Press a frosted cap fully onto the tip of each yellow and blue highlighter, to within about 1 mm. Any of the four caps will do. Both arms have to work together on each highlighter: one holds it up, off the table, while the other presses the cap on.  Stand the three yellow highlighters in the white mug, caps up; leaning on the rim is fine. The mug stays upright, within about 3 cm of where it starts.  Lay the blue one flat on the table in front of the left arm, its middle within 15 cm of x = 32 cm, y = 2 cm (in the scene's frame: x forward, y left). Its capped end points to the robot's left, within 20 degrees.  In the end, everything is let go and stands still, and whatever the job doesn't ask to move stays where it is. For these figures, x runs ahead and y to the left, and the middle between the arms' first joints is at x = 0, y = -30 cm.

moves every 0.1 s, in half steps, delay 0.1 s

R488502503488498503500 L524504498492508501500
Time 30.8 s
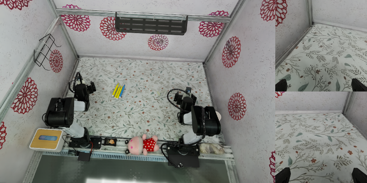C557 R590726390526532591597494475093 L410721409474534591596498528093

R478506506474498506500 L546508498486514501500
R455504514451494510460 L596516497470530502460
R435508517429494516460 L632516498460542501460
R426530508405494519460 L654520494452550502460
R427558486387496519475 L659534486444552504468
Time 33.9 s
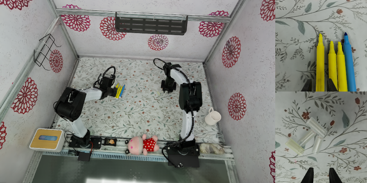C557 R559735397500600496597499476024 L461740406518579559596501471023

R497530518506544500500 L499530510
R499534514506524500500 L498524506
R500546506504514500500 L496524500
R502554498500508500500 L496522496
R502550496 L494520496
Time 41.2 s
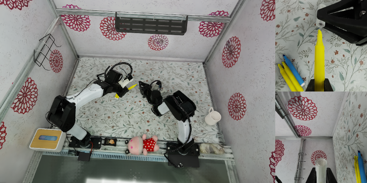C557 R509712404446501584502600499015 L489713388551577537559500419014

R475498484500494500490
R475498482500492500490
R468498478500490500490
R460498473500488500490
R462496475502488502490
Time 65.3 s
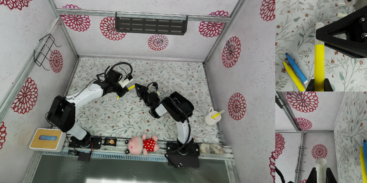C557 R502711399441500581501600501014 L489712388551577537559500419014

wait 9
L494496496500500502516
L489490493500500502516
R511500507498502500490 L471484490500492502514
R519494511500502500490 L453480490500484502500
R549484530502510500490 L431512511498458504494
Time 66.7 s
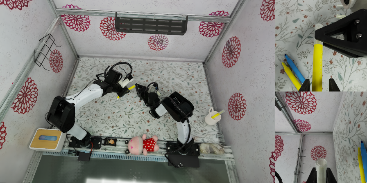C557 R503713400443502582502600499014 L489711387553576538559499419028

R580474548502518500490 L416554533496434506494
R605464540503528490490 L408594555495414510500
R614458519502534478490 L403604574497402510500
R619458479499540456490 L416596577501410508500
R627460454495548438490 L423588570505420508500
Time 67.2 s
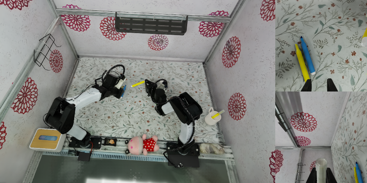C557 R522708406460505592506600497014 L478722393536578550584496446023

R638470439490554423490 L443578547509444507500
R645484436483558415490 L458570531509464507500
R651500434477560410490 L468554521509478507500
R653510432471562406490 L475540516507486508500
R655510428458560405490 L477522514507488508500
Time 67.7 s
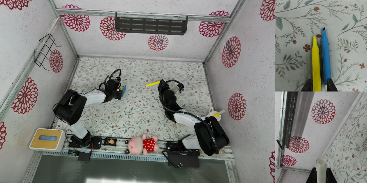C557 R548694394498513599541591489014 L472737398522579558595496469023

R657506426451556406490 L477514510505490510500
R659496423443554408490 L474512506503492512500
R657480424439550412490 L472516502501492512500
R652474422435548415490 L470516500499492514500
R650474418433548415490 L470518498499492514500
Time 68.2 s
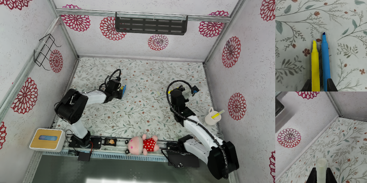C557 R577690380543525586568554450014 L473737400523576561595495470023

R644478417436546423490 L474516498499494512500
R640474419440544430490 L480514496497496510500
R632476423454544451490 L488508497498498506500
R623480430470544470490 L494504496
R613490437479542484490 L498502498
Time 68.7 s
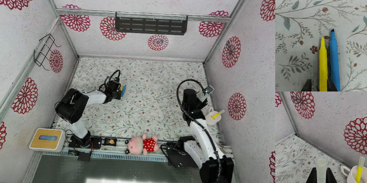C557 R607686364579525556556507418014 L469739400517577561597499474023

R610498441485540491490 L500502496
R601506452492534497490
R592510465498526498490
R570524493500510500490
R553538514
